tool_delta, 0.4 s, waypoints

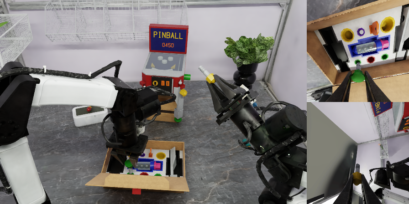R 147 331 542, -58 -48 66, -57 82 10, 19. L -72 590 521, 3 100 2, 95 -2 -31, 27. Camera 678, 0 58 81, 100 0 0

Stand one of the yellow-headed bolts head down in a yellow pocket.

R500500500500500500488 L499498504501499500489
